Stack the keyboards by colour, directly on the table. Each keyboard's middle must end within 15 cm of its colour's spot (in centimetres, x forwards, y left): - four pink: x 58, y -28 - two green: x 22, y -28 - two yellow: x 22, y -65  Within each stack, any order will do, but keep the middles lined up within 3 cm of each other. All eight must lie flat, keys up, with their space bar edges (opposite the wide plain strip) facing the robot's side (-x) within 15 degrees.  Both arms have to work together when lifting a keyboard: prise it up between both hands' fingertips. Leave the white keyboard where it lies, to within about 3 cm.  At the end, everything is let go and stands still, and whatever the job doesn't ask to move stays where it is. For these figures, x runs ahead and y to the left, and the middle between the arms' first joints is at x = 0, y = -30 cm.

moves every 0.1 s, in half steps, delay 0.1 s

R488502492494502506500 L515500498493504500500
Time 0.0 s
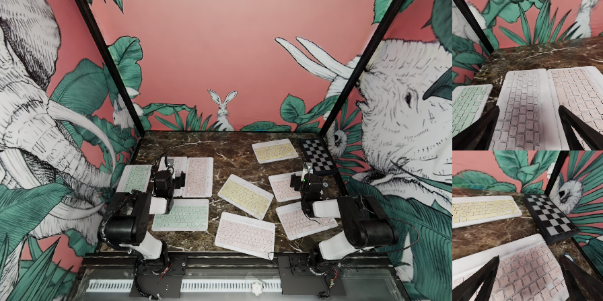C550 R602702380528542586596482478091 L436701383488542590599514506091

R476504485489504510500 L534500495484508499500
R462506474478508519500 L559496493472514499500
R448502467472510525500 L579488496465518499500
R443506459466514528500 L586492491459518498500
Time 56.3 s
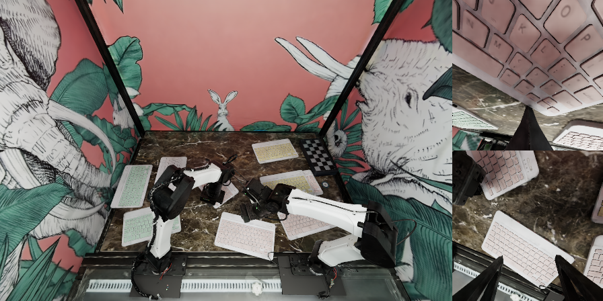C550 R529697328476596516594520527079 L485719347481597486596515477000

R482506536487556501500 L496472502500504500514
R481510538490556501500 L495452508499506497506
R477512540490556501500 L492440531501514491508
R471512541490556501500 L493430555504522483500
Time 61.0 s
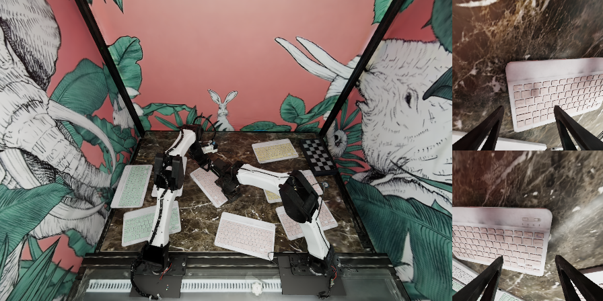C550 R503712360487598518561522424079 L474713399524596488561476424077

R493526503 L500526500
R498526499 L500526496
R499526497 L502518494500498504500
R500526496 L503510495
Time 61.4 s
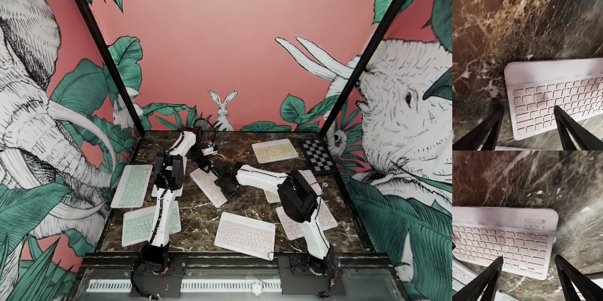C550 R502714361486597519561523424079 L474716398523596488561476425077

R499522497 L503512492
R498520499 L504512490
R495516504 L506510487
R495514504 L505510489
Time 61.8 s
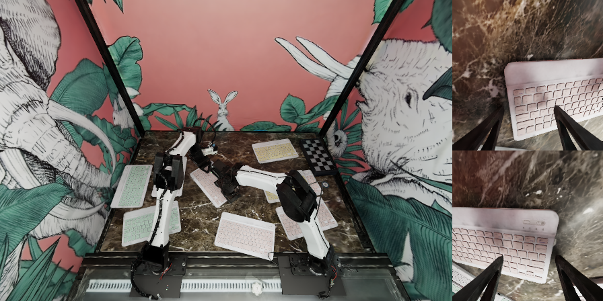C550 R502715361487597519561523424079 L474717398524597489561477424077

R493510503 L503510488497496505500
R493506503 L503510488497498505500
R494506501 L503510488497498505500
R494506501 L503510488497498505500
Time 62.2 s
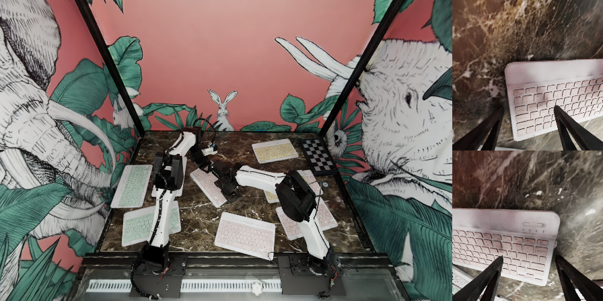C550 R502716361487597518561523424079 L474717398524597490562477425077

R494506501 L503510488497498505500
R494506501 L503510488
R494506501 L502510489
R497506501 L502508489
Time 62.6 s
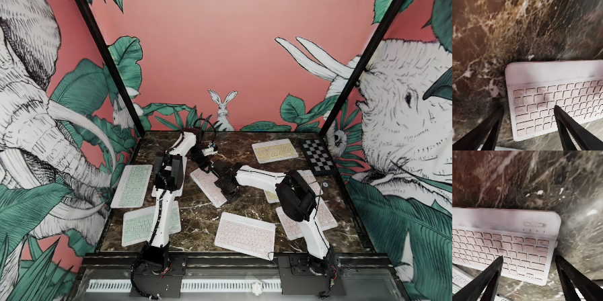C550 R502716361486597518561522424079 L474717398522597491563479425077

R497506501 L502508489
R498506499 L502508489
R498506499 L502508489
R498506499 L502508489
R498506499 L502508489
R498506499 L502508489
R498506499 L502508489
R500506500 L502508489
R500506500 L502508489
R493504507 L507506481492502497500
R487502513503500502500 L512504474489502498500
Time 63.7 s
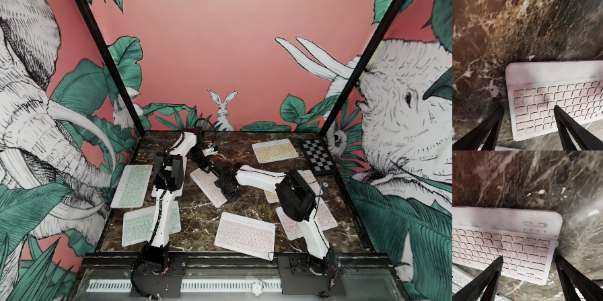C550 R502716362486597517562522425079 L474717398522597491563479425077

R483502520506500506500 L516504467488502497500
R483502520507502507500 L522504462486502496500
R478488527511502509500 L524494458483502494500
R471474534513502513500 L524484458482502491500
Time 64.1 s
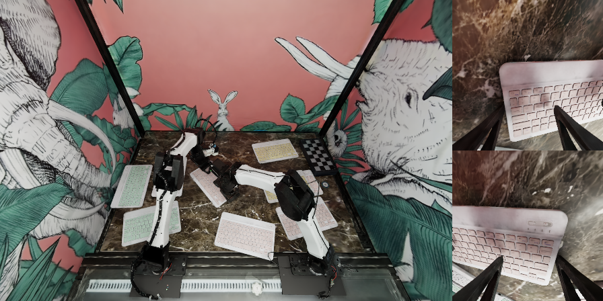C550 R501716362485597517562523425079 L475717397521597490563479425077

R471458534513502513500 L522472457480500490500
R470440536515500514500 L525460450478500490500
R476416537516492515500 L529446443473494490500
R479394541519484519500 L534430439469488490500
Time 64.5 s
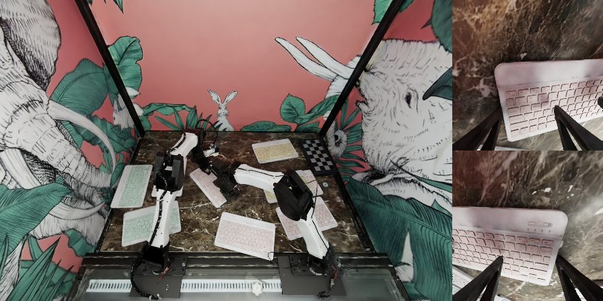C550 R501716362487598515563520425080 L475716395521597488563477426078

R483384553520476520500 L540420456477482488500
R488380563524472522500 L543420470485478486500
R493398567522466521500 L545432493495474485500
R497418564519464519500 L547436516506472483500
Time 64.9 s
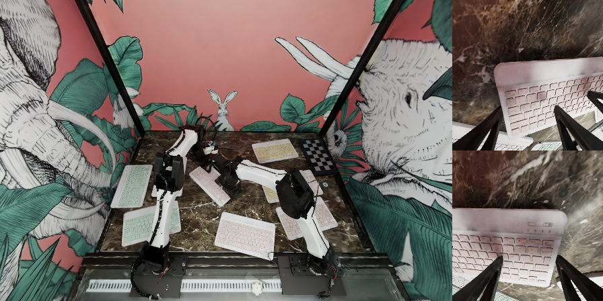C550 R505713364488599510570516431080 L475711394520597486570476433078

R493424567519462522500 L551440521509470482500
R490432567521462523500 L554446520510470480500
R489440562519462522500 L553448517510472480500
R488446559518460521500 L552448514510472480500
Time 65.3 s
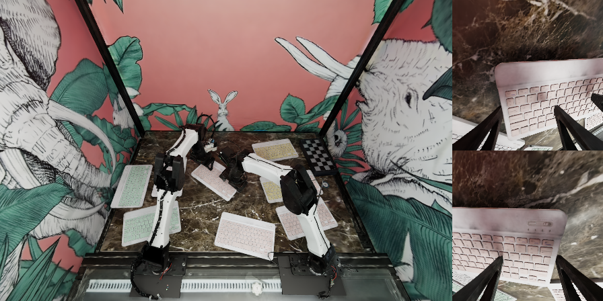C550 R510711370485599508579517441080 L477710396521597490580477444078

R488448556516460520500 L551444516510472480500
R488448556516460520500 L552438519513472480500
R489446555515460521500 L555432521516472479500
R488448549513460520500 L555432521517472480500
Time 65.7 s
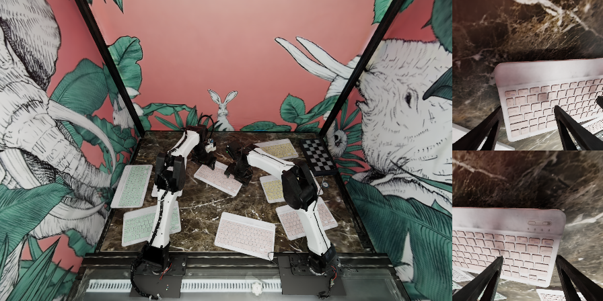C550 R516711377483598505587517454080 L478713398522597492587477457078

R487450546512458522500 L557428522517470480500
R486450544510458521500 L558426525519470481500
R484450540510458521500 L558426528520472480500
R482452539508460521500 L557426529522472481500
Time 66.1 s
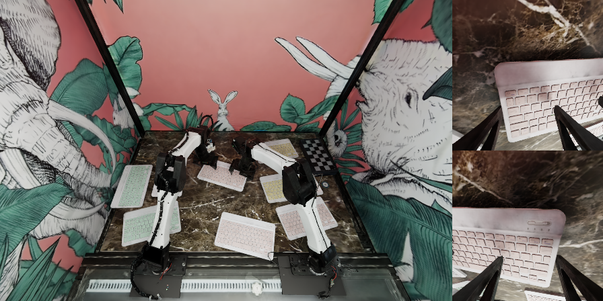C550 R521712384482598502593518467080 L481713398522597496593477471078

R480452532508462521500 L556426531522474481500
R479454529505464522500 L555426533523476482500
R479452522503466521500 L555424533523480482500
R477452518503468521500 L552424533523482482500
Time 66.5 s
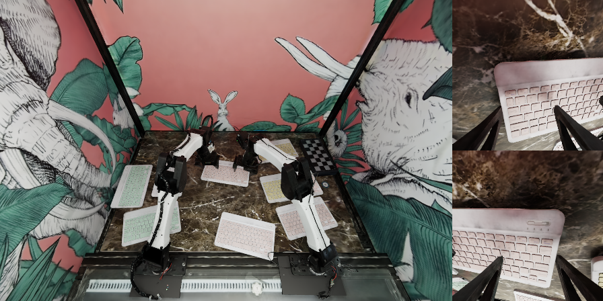C550 R525712390481598498596518481080 L483714398522597498596478485078

R476454511502472520500 L551422535525484483500
R474454507502474520500 L550422534525484483500
R473454504500476519500 L547424535525486483500
R473454502500478519500 L547424537525488483500
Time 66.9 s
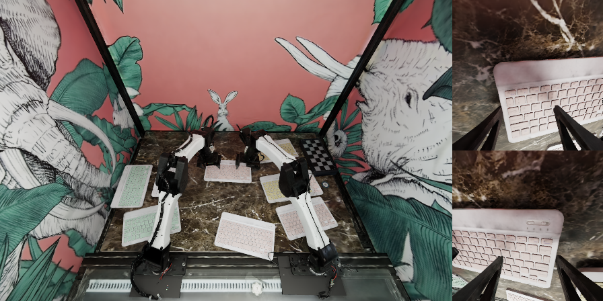C550 R528712395481598496598519490080 L485714398522598500597478495078

R472454496498480518500 L545424538525492483500
R473456490496482517500 L545424538525494483500
R470458488496486517500 L543424537525496483500
R469458485498488518500 L543426537525498483500
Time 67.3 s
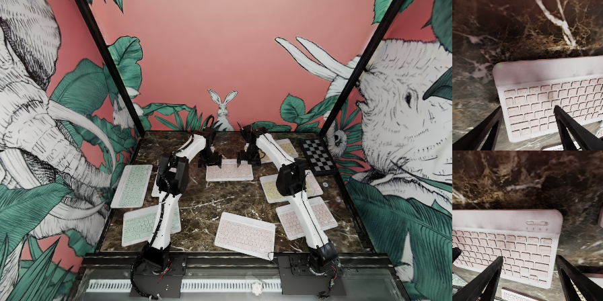C550 R529712398480598495598519497080 L486715398521598500598479501078

R457440504512488522500 L542428541528500482500
R445420527525490528500 L544432547531502482500
R441416533528490530500 L543432549531502482500
R438430538530492531500 L542454550531504482500
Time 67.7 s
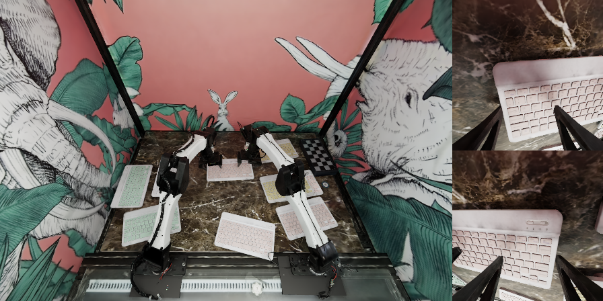C550 R529711400480598497598520499080 L487715398521598501598479503078

R436454537528494527500 L542472550531506482500
R449478513516494520500 L537480543528506482500
R461472499511496516500 L531478541524506485500
R468466487505496515500 L526484538523504486500
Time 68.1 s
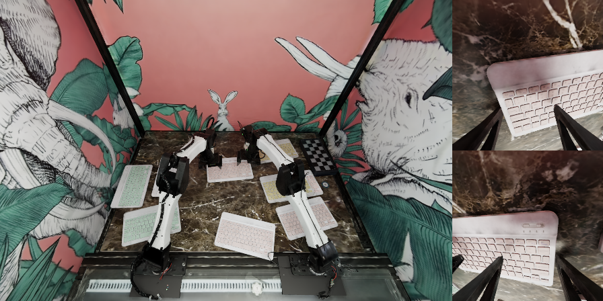C550 R529716404478598501598522500080 L486717398520598503598480503078

R467462488505496515500 L526484538520504487500
R475472484501496510500 L521486535519504489500
R480480480497496508500 L516490531516504489500
R483486478494496506500 L513490532515504491500
